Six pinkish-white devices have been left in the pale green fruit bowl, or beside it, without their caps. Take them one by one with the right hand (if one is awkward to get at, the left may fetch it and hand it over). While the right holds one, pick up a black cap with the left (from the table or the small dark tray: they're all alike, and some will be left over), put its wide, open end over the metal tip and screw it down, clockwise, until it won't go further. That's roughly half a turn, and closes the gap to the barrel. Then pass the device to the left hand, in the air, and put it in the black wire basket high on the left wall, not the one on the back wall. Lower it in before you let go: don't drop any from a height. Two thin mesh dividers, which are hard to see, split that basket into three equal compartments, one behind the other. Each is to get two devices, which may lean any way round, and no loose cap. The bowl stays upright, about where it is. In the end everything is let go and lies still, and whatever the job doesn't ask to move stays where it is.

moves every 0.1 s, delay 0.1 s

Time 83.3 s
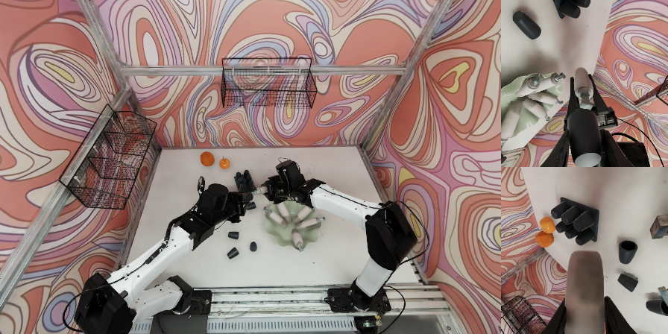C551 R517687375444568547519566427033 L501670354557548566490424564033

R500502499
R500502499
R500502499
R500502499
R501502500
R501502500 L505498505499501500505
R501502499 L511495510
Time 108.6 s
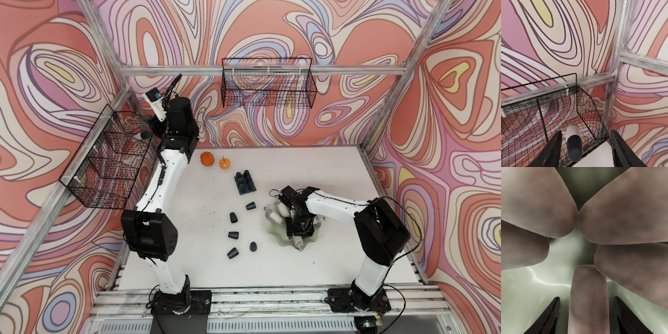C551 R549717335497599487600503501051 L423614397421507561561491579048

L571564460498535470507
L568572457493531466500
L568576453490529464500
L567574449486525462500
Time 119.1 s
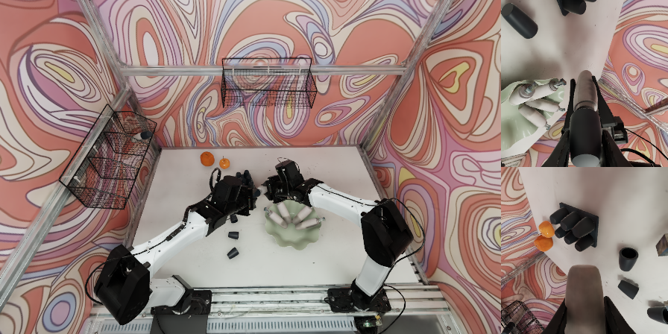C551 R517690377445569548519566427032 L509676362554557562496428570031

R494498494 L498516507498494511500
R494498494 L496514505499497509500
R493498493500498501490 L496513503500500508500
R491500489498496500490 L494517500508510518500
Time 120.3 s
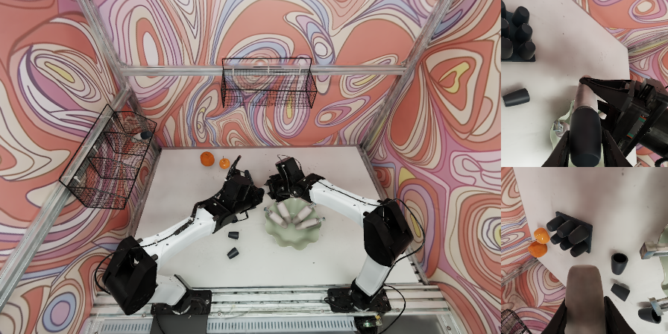C551 R520689377452575545526561425032 L512677363551559563580441491031

R489509492494492498490 L486524499538547558500
R490510492494492498490 L486524499538547558500
R490509493494493498490 L487522500538547558500
R491507493494493498490 L488516502538547558500
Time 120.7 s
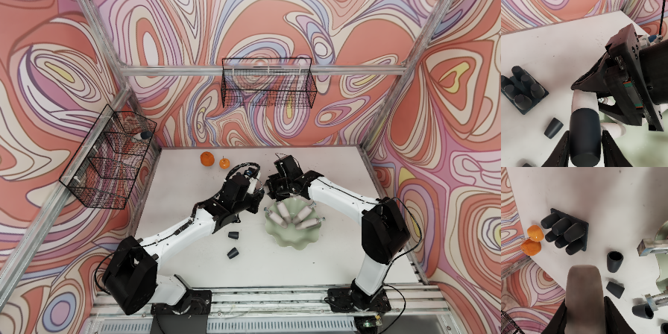C551 R520689376453578540531557424032 L511678363550559564576506435031

R491507493494493498490 L489510503539548558500
R491507493494493498490 L489510503539548558500
R491507493494492497490 L490511502538548558500
R493511490493491496490 L491514499539550561500
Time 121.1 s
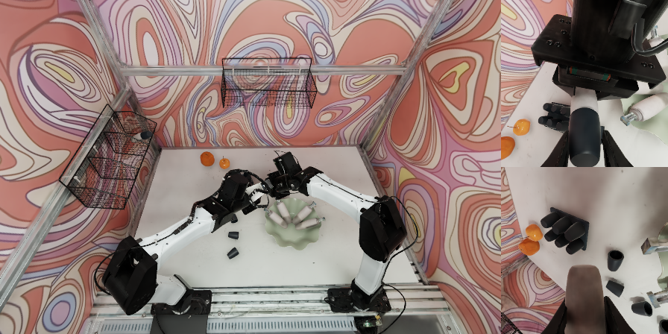C551 R519687378453579539533557425032 L510675365549557566532559426032

R495516487491491495490 L492518497540553564500
R495517488491491495490 L493518496540554565500
R495518488491491495490 L495519495541556568500
R494515491493492497490 L496519494536550560500
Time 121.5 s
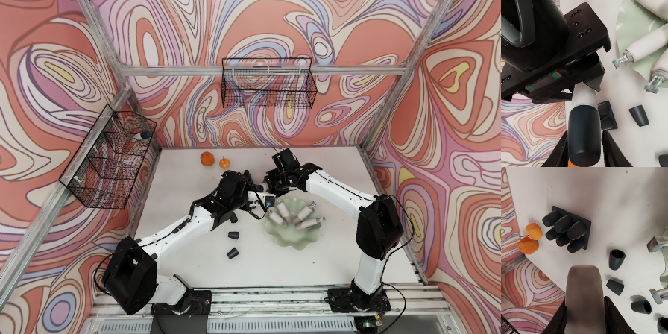C551 R519687378454581536536554424032 L509675366548556568482581445031

R494512494495493498490 L497519493530545553500
R495515492494494498490 L499522491520535542500
R495513494495495499490 L499523490509523528500
R495512495496496499490 L501520490503514517532
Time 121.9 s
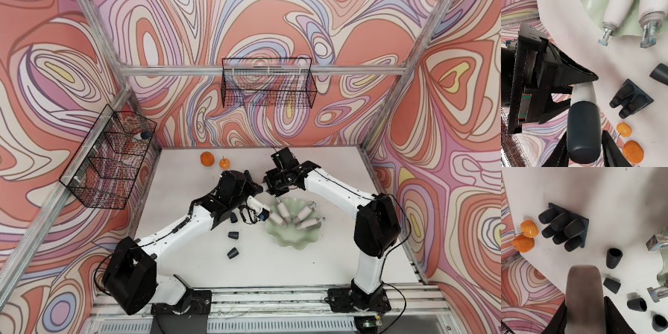C551 R518687378454582534538553425032 L508673367547555569442578477031

R495512495496496499490 L502516490501509510532
R496512496496497499490 L503514491499506506519
R498515496496498498490 L501510494499504503500
R499516496496499498490 L499516491493505502500
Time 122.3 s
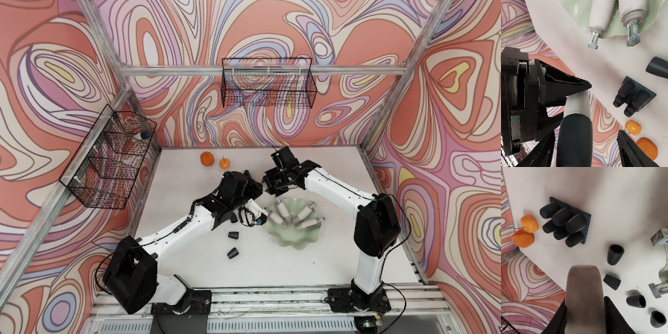C551 R517686377451581532540554426032 L509675366548557567435574483062

R500514497496500498490 L499522487487508501500
R500509498497500498490 L500521485481511497500
R501504498 L502516485478513494500
L502506489477513489500
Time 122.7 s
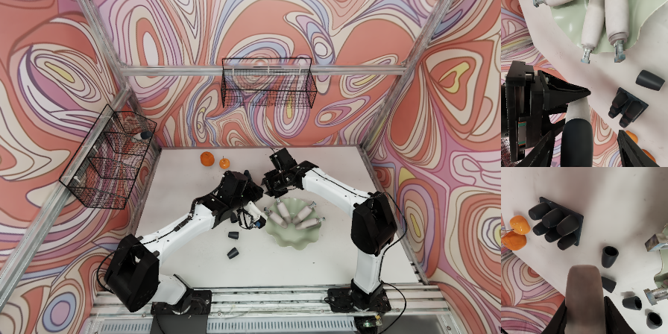C551 R517690376453583529541550424032 L510679363553564555435572478062

L503502489477514487500
R499498501 L503500492479513486500
R500498501 L503499494482512485500
R500498501 L502499495487509488500
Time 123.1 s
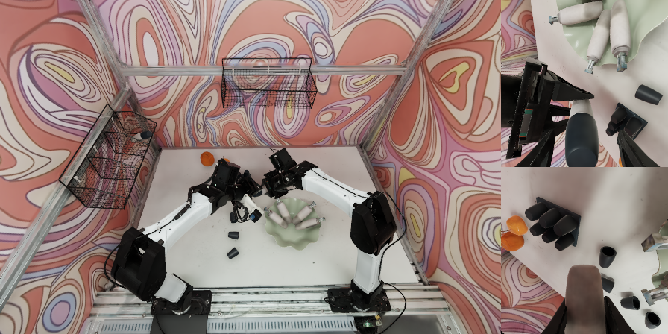C551 R517690376453583529542550424032 L510678365566565539442576472062

L501499495491506492500
L501500494494505495500
L501501494495503497500
L499503495495502498500
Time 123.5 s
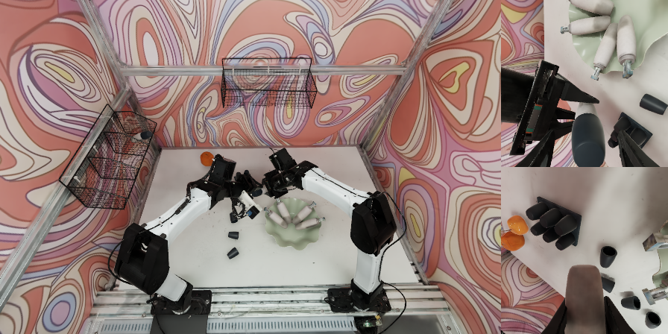C551 R517690376453583529542550424032 L511676364571562534445579471062

L498504496495502499500
L498504496496502499500
L498504496496501499500
L498504496497501499500
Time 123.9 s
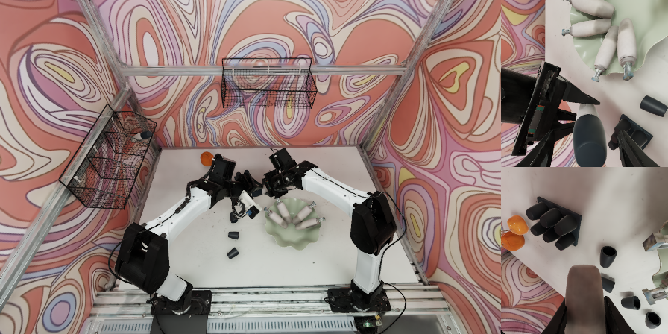C551 R517690376453583529542550424032 L511676364571562533446578470062

L499504497
L499504498
L499504498
L499504499
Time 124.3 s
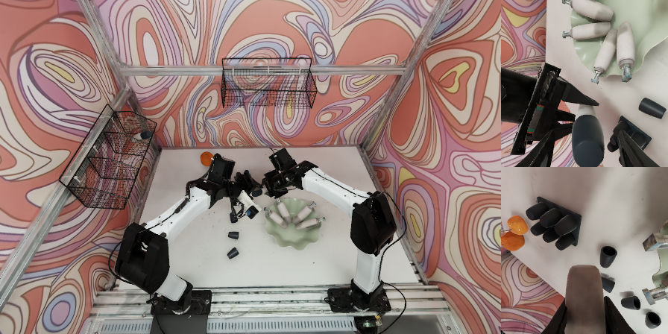C551 R517690376453583529542550424032 L511676364572562531446579469062

L499504499
L499504499
L499504499
L499503499
L499502499
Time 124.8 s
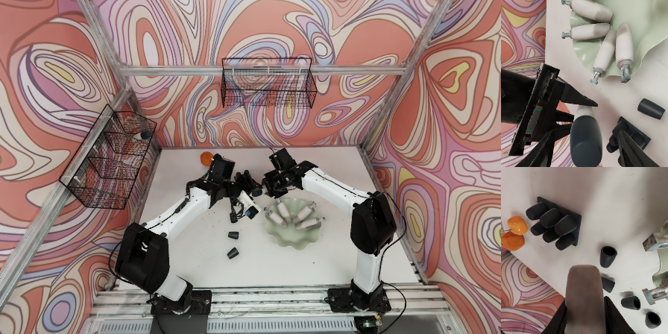C551 R517690376453583529542550424032 L510677363572562531446578469062

hold
hold
hold
hold
